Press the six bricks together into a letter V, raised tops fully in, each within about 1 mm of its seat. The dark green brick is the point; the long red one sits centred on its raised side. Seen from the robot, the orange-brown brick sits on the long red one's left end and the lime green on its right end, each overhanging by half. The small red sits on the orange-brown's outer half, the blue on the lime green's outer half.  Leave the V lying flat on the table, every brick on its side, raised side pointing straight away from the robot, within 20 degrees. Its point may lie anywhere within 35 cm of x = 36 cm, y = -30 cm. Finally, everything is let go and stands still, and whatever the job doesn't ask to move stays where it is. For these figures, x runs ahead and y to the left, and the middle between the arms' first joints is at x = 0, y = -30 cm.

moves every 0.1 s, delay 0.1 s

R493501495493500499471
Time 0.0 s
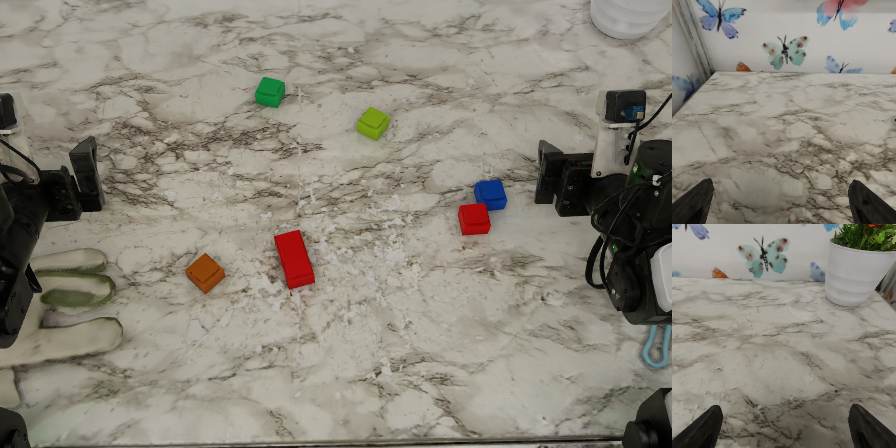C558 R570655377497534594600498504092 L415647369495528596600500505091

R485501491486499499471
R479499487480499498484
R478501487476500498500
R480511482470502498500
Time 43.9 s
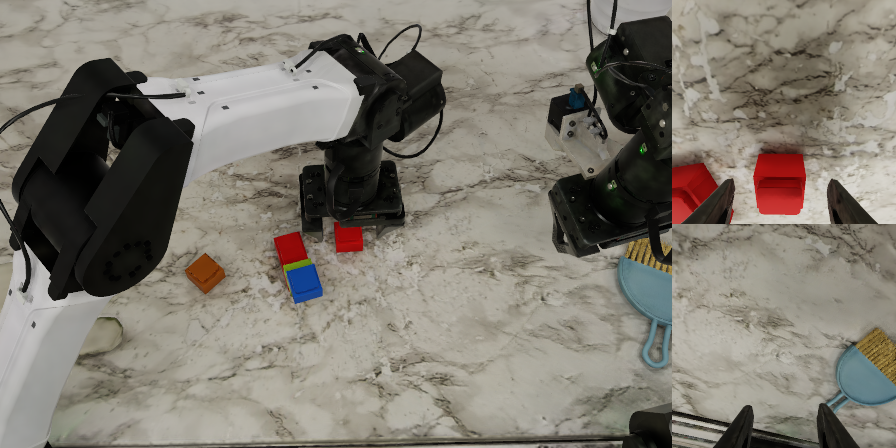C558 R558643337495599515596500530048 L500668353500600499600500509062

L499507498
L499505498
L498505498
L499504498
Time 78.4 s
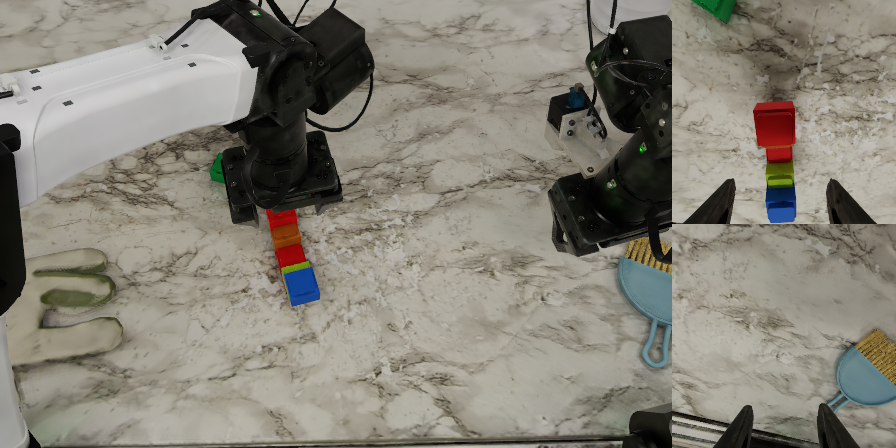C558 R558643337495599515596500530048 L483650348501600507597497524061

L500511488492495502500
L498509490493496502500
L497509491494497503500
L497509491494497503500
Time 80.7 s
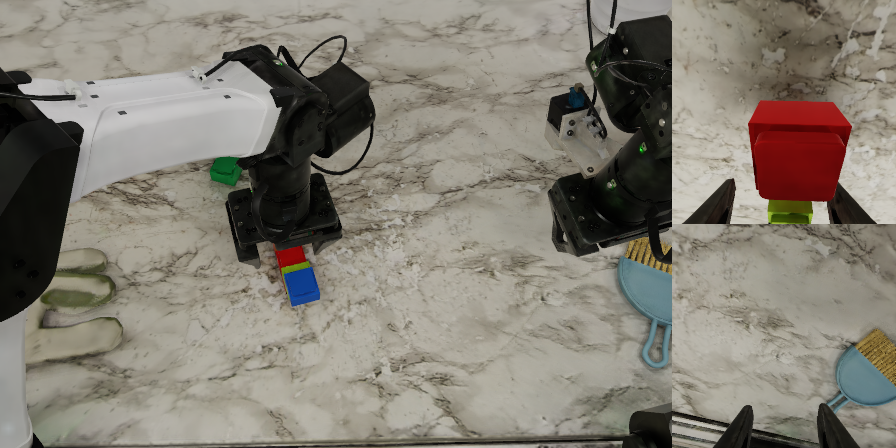C558 R558643337495599515596500530048 L482664343498600497596503529061

L504513505502500498500
L504512504502501498500
L504509504
L503508504
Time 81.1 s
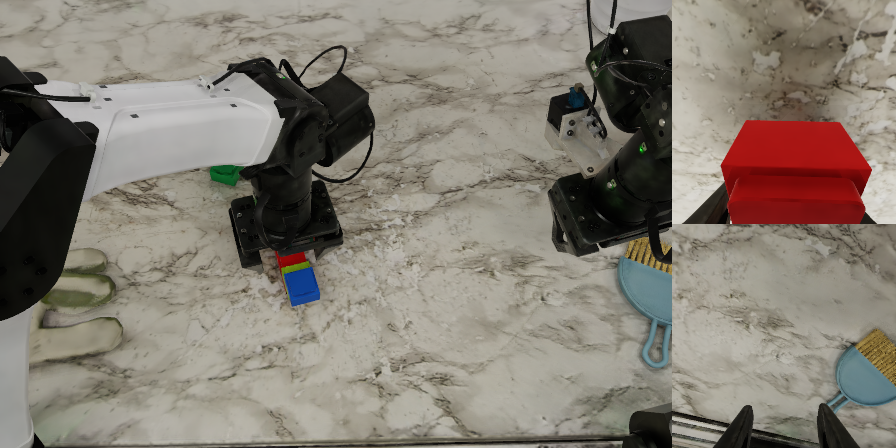C558 R558643337495599515596500530048 L483667343498600498596503529061

L504509504
L503508503
L502506503
L502504503
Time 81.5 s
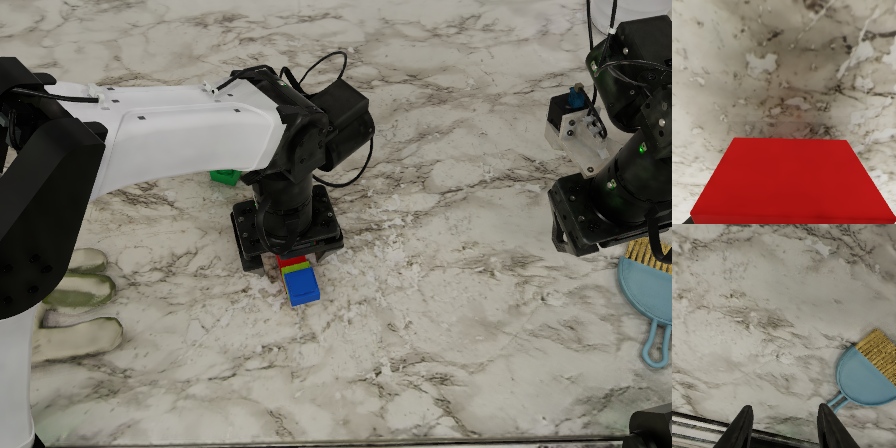C558 R558643337495599515596500530048 L483669343498600498596502529061

L503502503
L502502502
L502502502
L501502502
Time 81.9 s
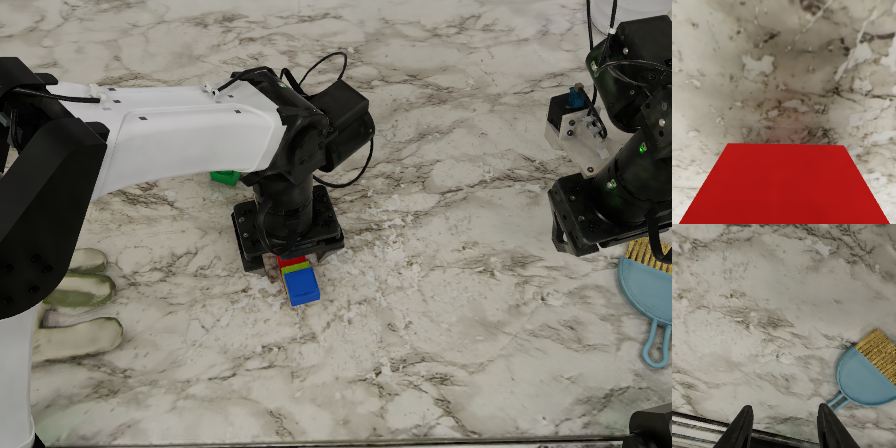C558 R558643337495599515596500530048 L483670344499600498596501529061

L501501501
hold
hold
hold
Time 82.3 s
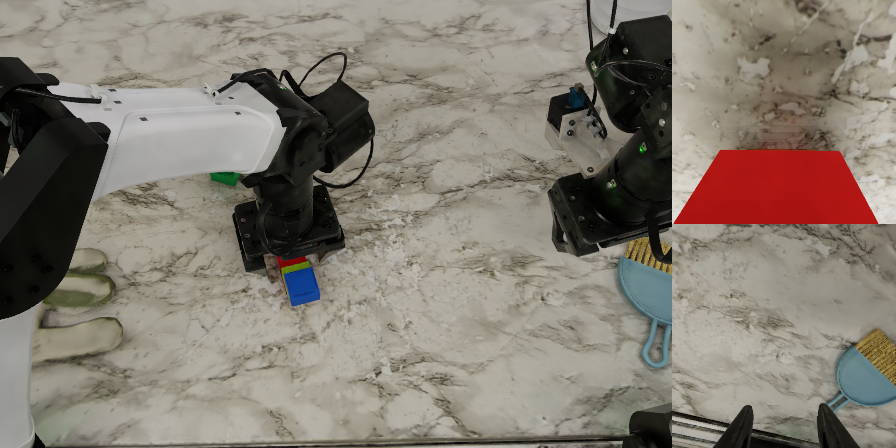C558 R558643337495599515596500530048 L484670344500600499596501529061

hold
L500500500500500500460
L500500500500500500460
L500500500500500500477
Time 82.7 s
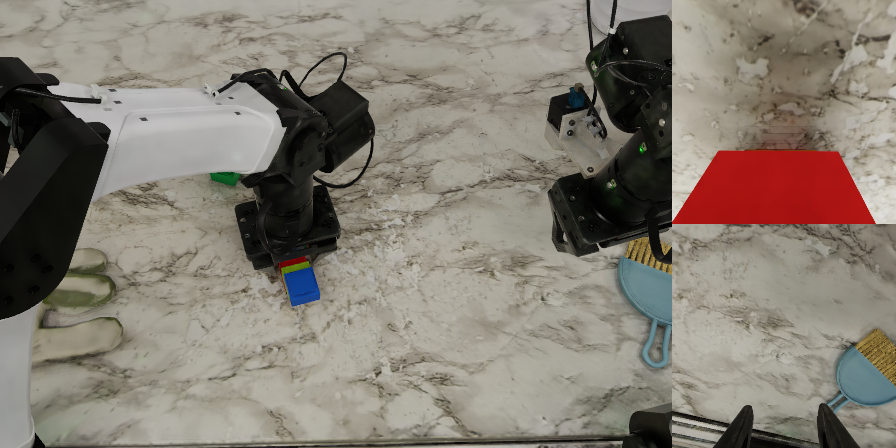C558 R558643337495599515596500530048 L484670344500600499596500528037

L500500500500500500489
L500500500500500500489
L500500500500500500489
L500491500500497500490
L500482500500495500490
L496475507500488500490
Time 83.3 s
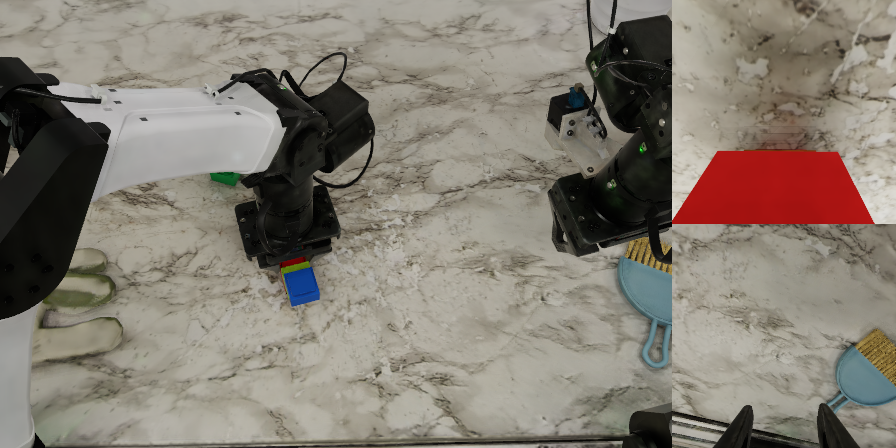C558 R558643337495599515596500530048 L484670344499600499596501529031

L493468514501481500490
L489470522501476499490
L483474526501473499490
L480480527501472500490
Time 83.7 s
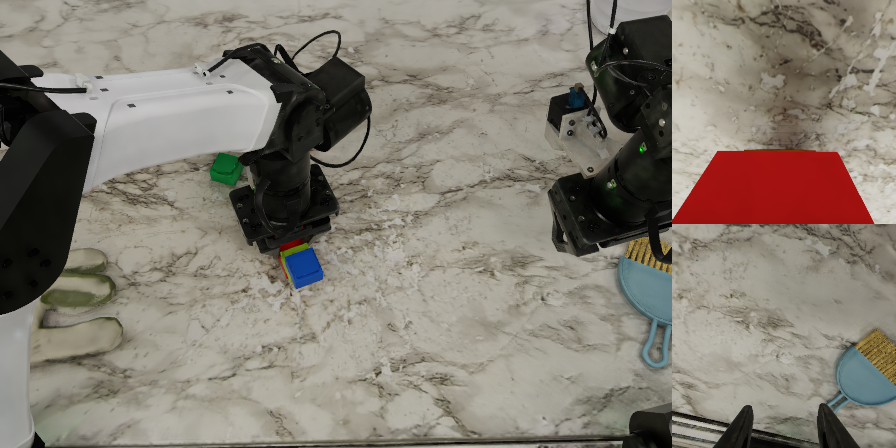C558 R558643337495599515596500530048 L482665348499600499591501542031

L481484527500472500490
L483488527500472500490
L482492528499472501490
L481494527499472501490
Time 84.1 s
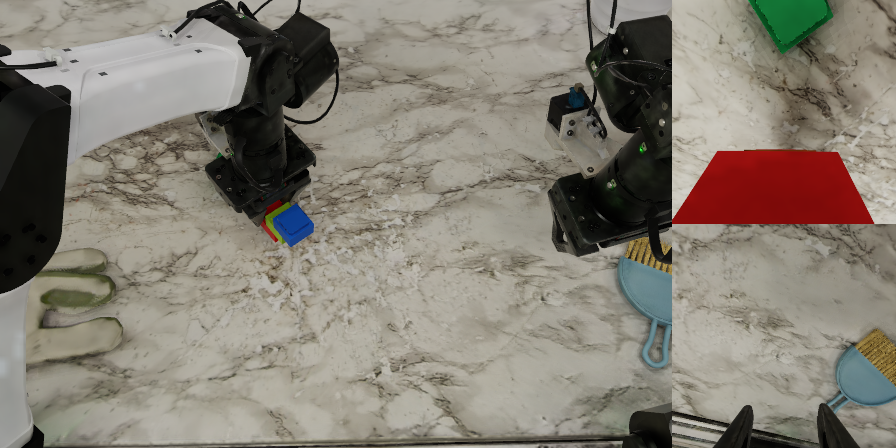C558 R558643337495599515596500530048 L476661357500600500577500564031

L481494527499472500490
L481494527500472500490
L482494527500473500490
L488494519499480500490
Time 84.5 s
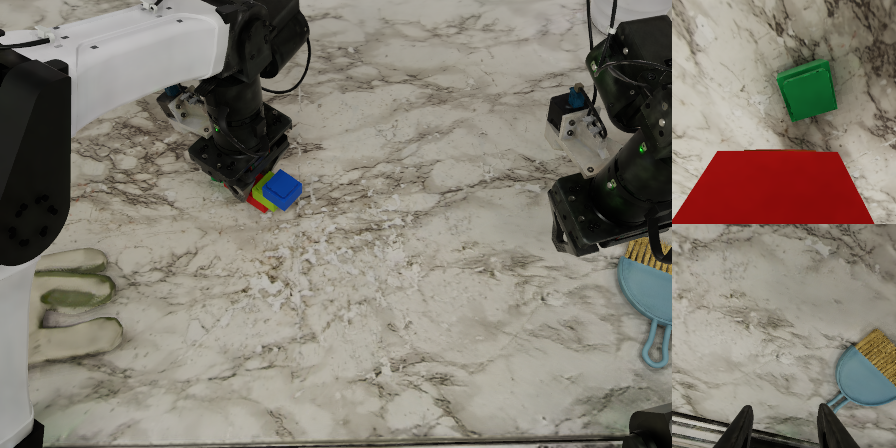C558 R558643337495599515596500530048 L470661366500600500558500582031

L489494516499482500490
L490494513499483500490
L490494513499484500490
L490495513499485500490
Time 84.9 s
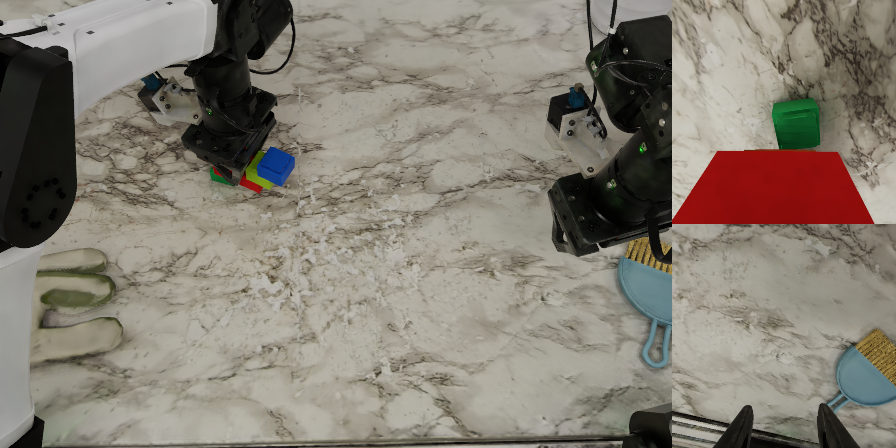C558 R558643337495599515596500530048 L467661372500600500544500590031

L491496509499489500490
L492497506499491500490
L492498505499493500490
L492499506499494500490
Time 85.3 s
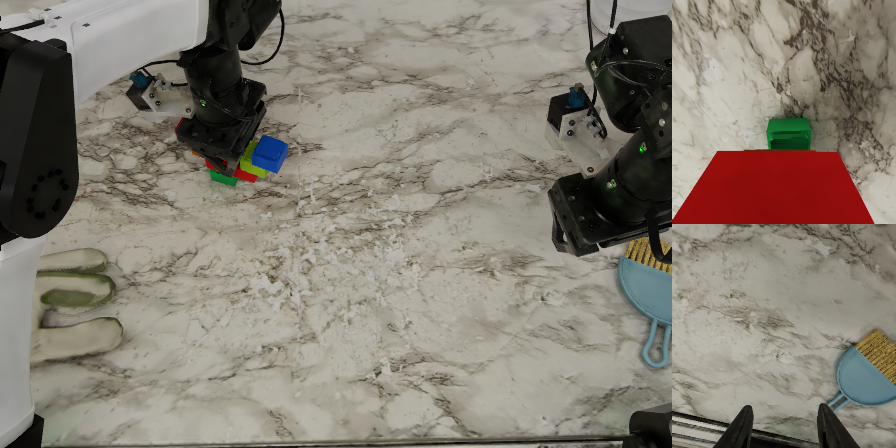C558 R558643337495599515596500530048 L465662374500600500535500594031

L491499507500494500490
L493498506500495500490
L495496505500496500490
L498496504501497500490
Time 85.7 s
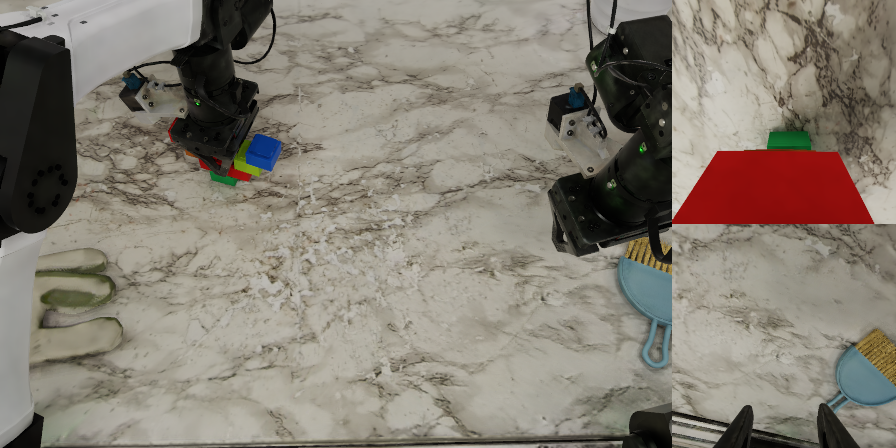C558 R558643337495599515596500530048 L463663375500600499533501594031

L498495504501497500490
L498495503501497500490
L498495503501497500490
L498495503
L498496503
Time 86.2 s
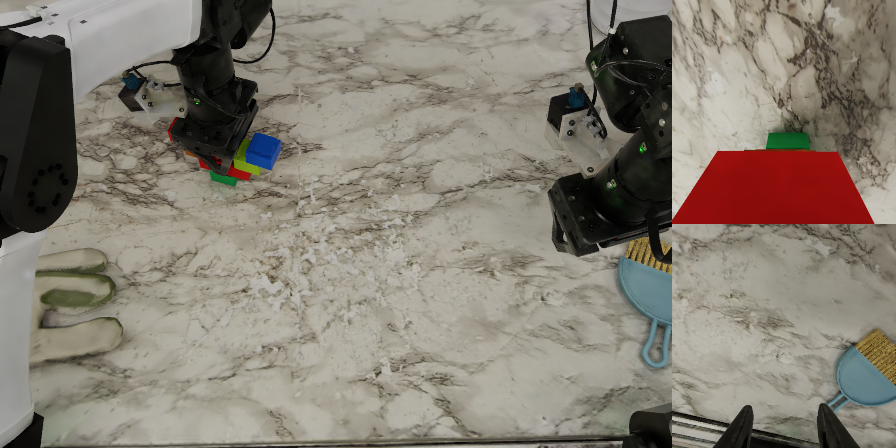C558 R558643337495599515596500530048 L463663375500600499532501595031

L499497501
hold
hold
hold
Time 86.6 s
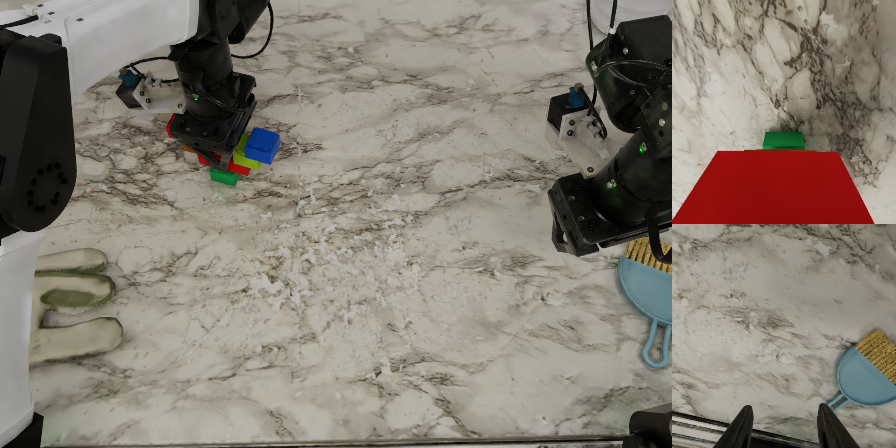C558 R558643337495599515596500530048 L462662376500600500530500595031

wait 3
L497501502
L495501504500501500490
L494501504
L495503504
L497505502
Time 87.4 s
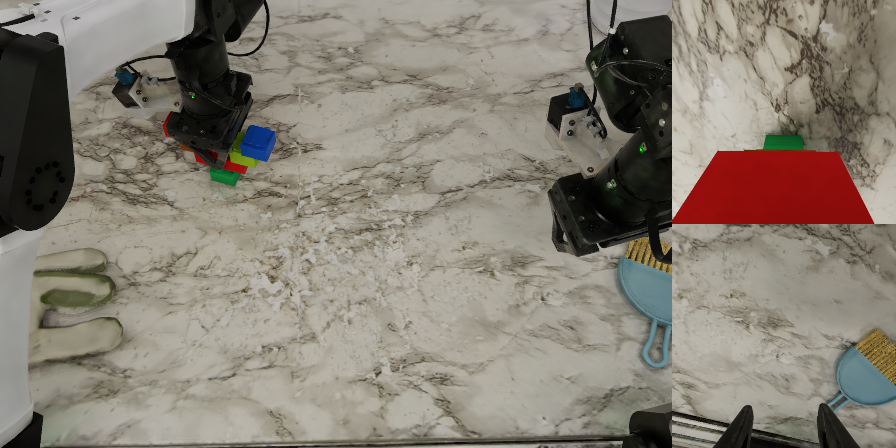C558 R558643337495599515596500530048 L461662377500600500529500596031

L499506501
L500506500
L500507501
L500508501
L500508501
L500507501
L500506501
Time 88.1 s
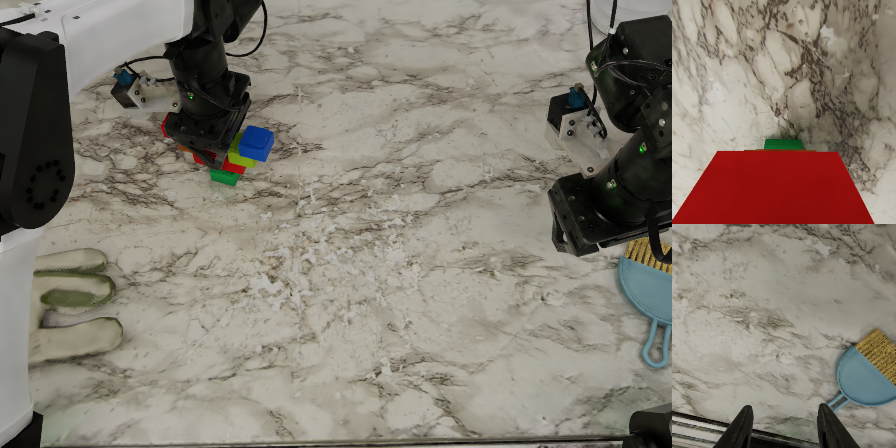C558 R558643337495599515596500530048 L461662377500600499529501596031

L500506500
L499506500
L499505499
L499503499
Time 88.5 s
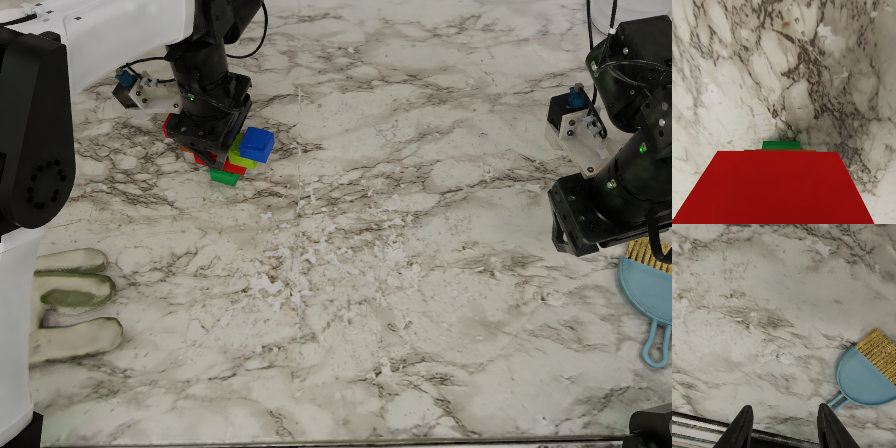C558 R558643337495599515596500530048 L461663377500600500530500595031

hold
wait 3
L502501497499497499490
L504503495498493499490
L505503494497490499490
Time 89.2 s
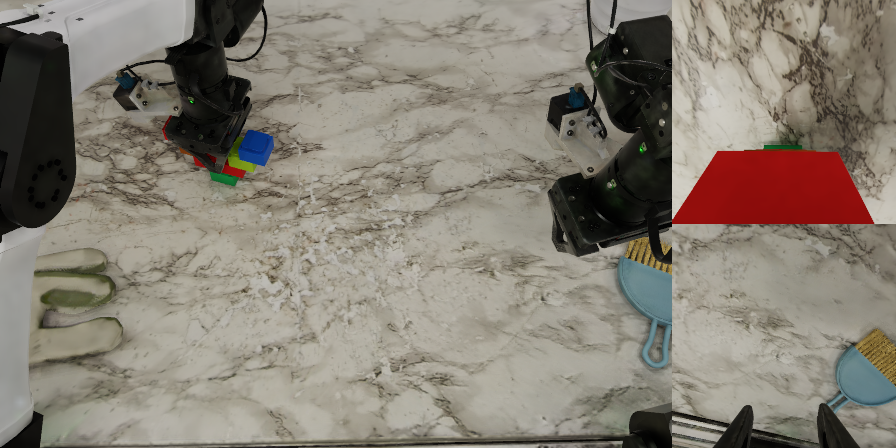C558 R558643337495599515596500530048 L461664377500600499530501595031

L506502495497487498490
L505502495498497498490
L504502495498508498490
L504502495498518498490
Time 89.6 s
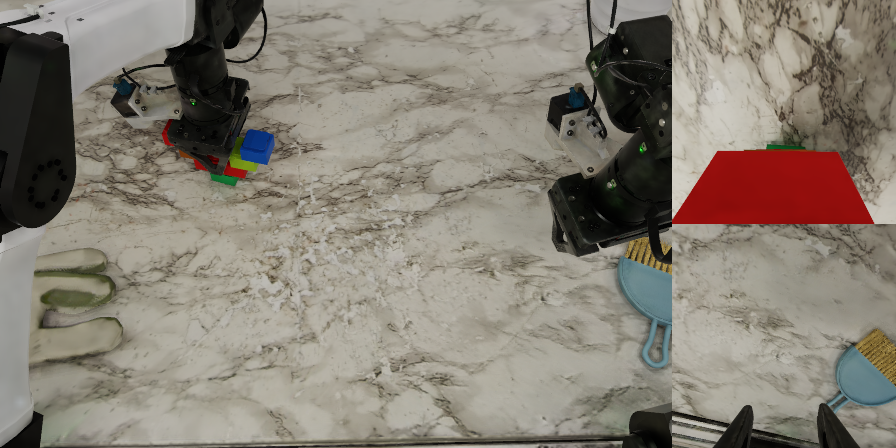C558 R558643337495599515596500530048 L461664377500600499524501597031

L504502495498524498490
L504504496498511499490
L504506496498496499490
L503509496498492500490
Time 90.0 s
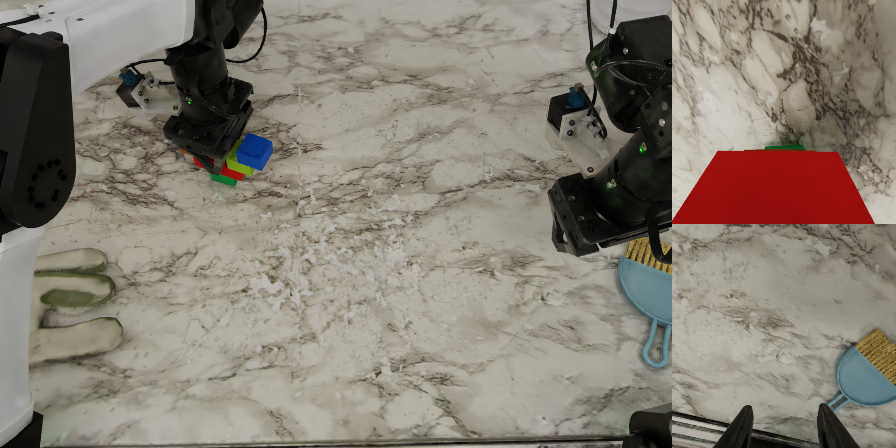C558 R558643337495599515596500530048 L461664377500600499538501593031

L501512497498493500490
L500513497497495501490
L501509499499497500490
L501504501500497500490
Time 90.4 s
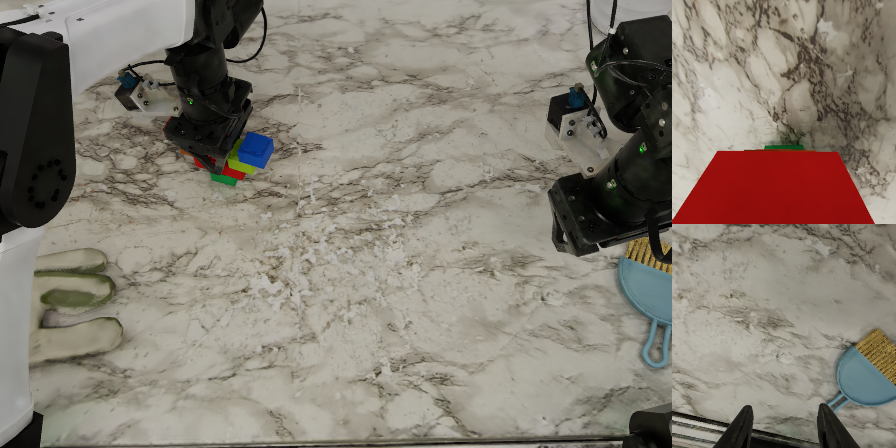C558 R558643337495599515596500530048 L461664377500600499534501594031

L501504501
L501505501
L501505501
L501504501
L501505501
L501505501
L501504501
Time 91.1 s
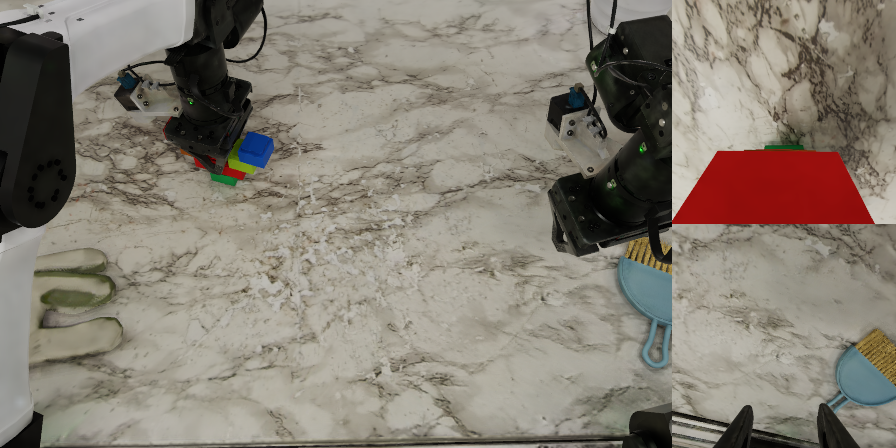C558 R558643337495599515596500530048 L461664377500600499533501595031

L501504501
L501504500
L501504501
L501504500
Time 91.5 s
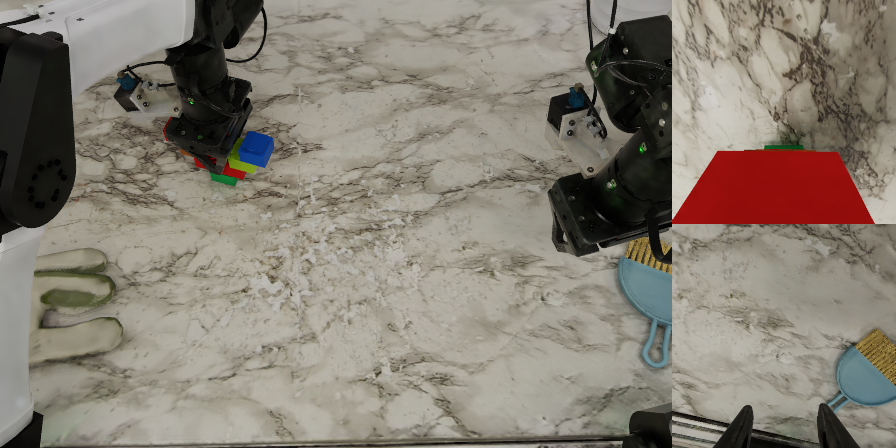C558 R558643337495599515596500530048 L461664377501600499531501595031

L501504500
L500504500
L500503499
hold
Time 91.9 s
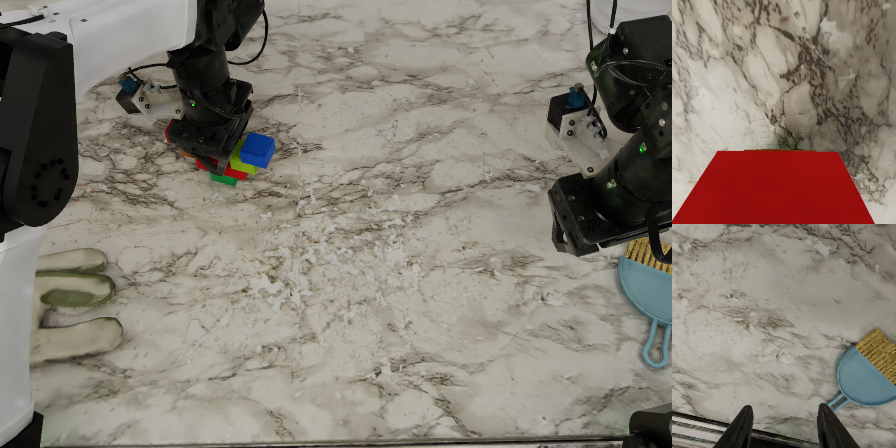C558 R558643337495599515596500530048 L461666377501600499531501595031

hold
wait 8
L499499499500500500525
L499499499500501500525
L500498498500501500518
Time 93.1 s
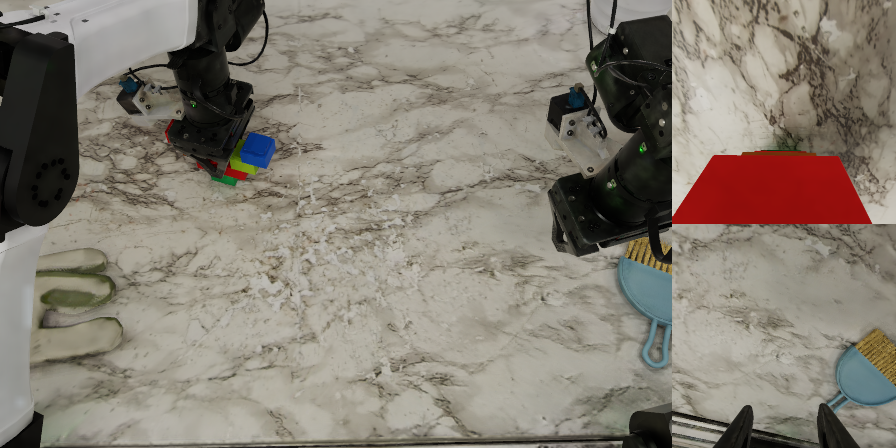C558 R558643337495599515596500530048 L461666377501600499531501595037

L500492499
L500490500
L500490500
L500479500
L500468500
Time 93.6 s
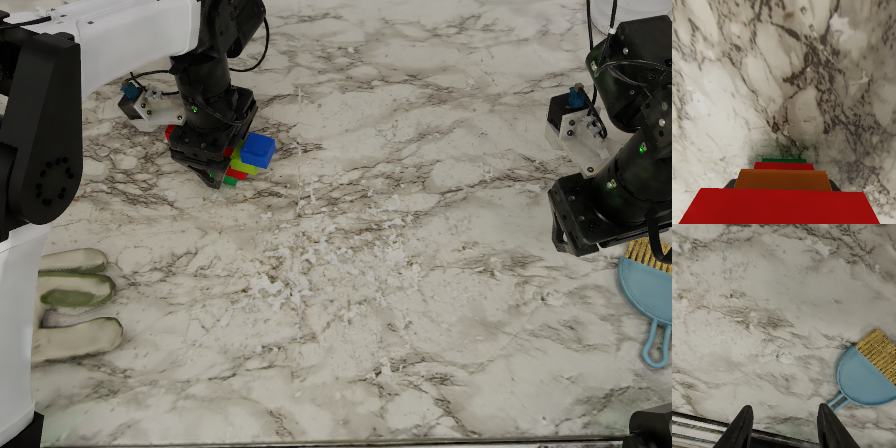C558 R558643337495599515596500530048 L461668377500600497531502595055

L500455501502503502500
L501445502504507504500
L498451499505513508500
L496461494505518512500
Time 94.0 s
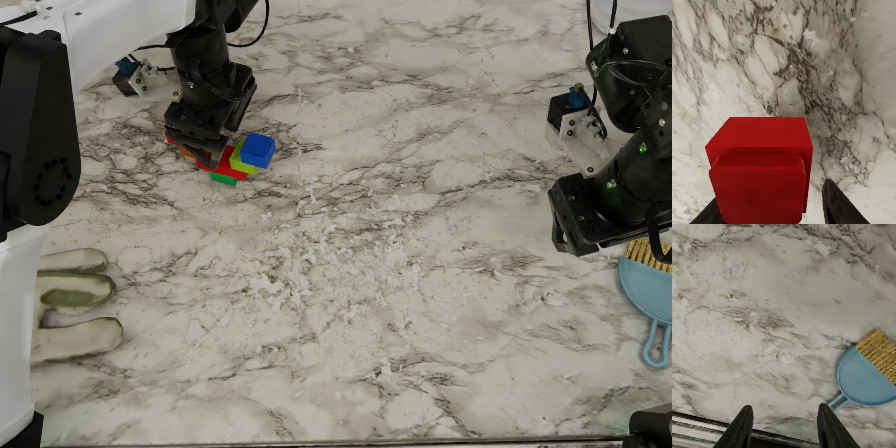C558 R558643337495599515596500530048 L461658379498600500533500594055

L491475487505521514500
L486484486507522515500
L482488485509523515500
L482489490512523514500
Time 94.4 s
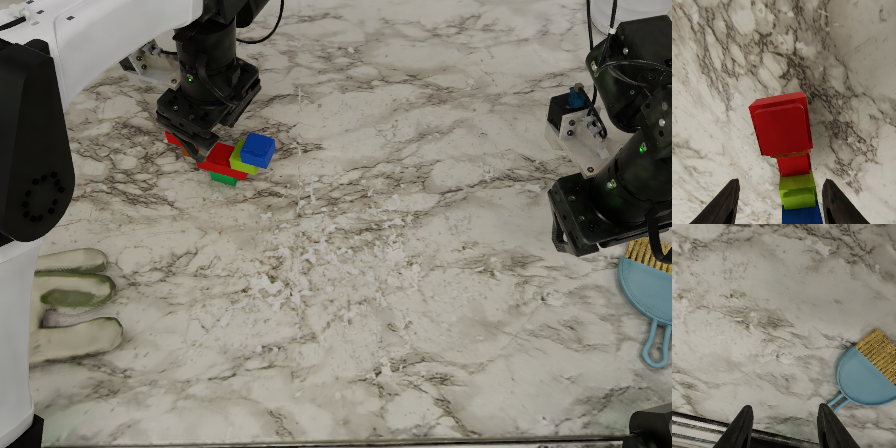C558 R558643337495599515596500530048 L460653375488599504548502588055

L485490495514524512500
L487491498516524511500
L488491499517524511500
L490490500518524510500
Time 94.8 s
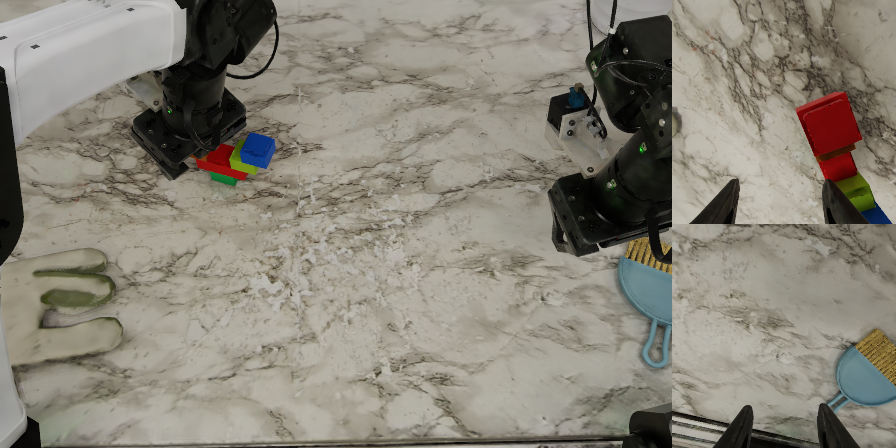C558 R558643337495599515596500530048 L453652367476596516568505573055

L492489501519524509500
L492489502520524508500
L499489503521524507500
L506488505521524507500
